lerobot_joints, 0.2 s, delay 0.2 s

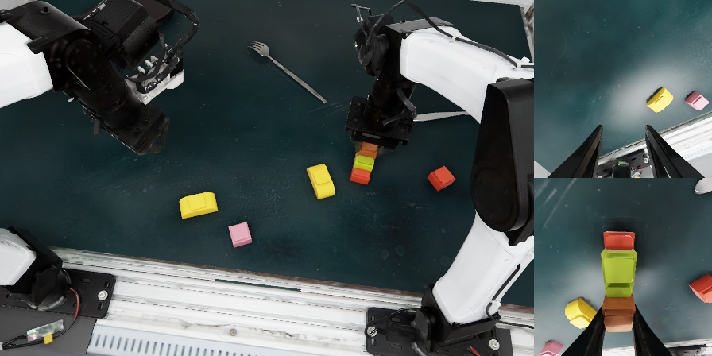R joints 20 105 74 -61 0 29, 303 -193 56, -3 -1 -100, -15 -99 1, 30. L joints -30 78 64 -65 0 0, 230 175 134, 16 -9 -98, -49 -87 0, 54. Camera -106 -56 700, 45 5 -89, 12 -99 1
{"right_j1.pos": 19.7, "right_j2.pos": 104.9, "right_j3.pos": 74.3, "right_j4.pos": -61.4, "right_j5.pos": 0.0, "right_j6.pos": 28.7, "right_grip.pos": 32, "left_j1.pos": -29.8, "left_j2.pos": 78.2, "left_j3.pos": 64.1, "left_j4.pos": -64.8, "left_j5.pos": -0.4, "left_j6.pos": -0.2, "left_grip.pos": 58}

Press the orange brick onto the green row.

{"right_j1.pos": 19.8, "right_j2.pos": 104.1, "right_j3.pos": 76.0, "right_j4.pos": -63.8, "right_j5.pos": 0.0, "right_j6.pos": 28.7, "right_grip.pos": 56, "left_j1.pos": -29.8, "left_j2.pos": 78.2, "left_j3.pos": 64.1, "left_j4.pos": -64.8, "left_j5.pos": -0.4, "left_j6.pos": -0.2, "left_grip.pos": 57}
